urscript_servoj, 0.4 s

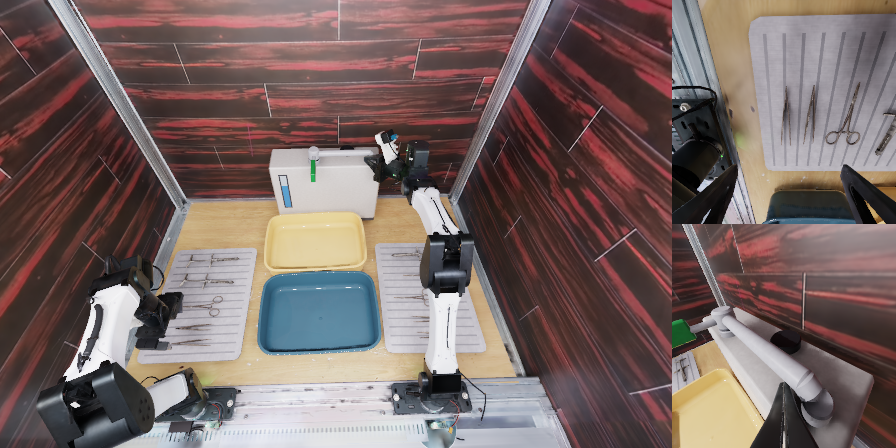R joints 0 130 120 -3 -46 -4, 628 -176 300, 67 72 -16, 72 -69 -9, 0. L joints 22 67 53 -76 0 -68, 159 371 127, -1 0 -100, 100 0 -1, 94. Camera -125 -57 894, 63 -1 -77, -3 -100 0
servoj([0.0064, 2.2703, 2.1010, -0.0485, -0.7974, -0.0687]) # right
rq_move(255) # right
servoj([0.3757, 1.1768, 0.9230, -1.3179, -0.0028, -1.1890]) # left
rq_move(2) # left

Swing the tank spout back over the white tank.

servoj([-0.0293, 2.0573, 1.8178, 0.0099, -0.7238, -0.1315]) # right
rq_move(1) # left
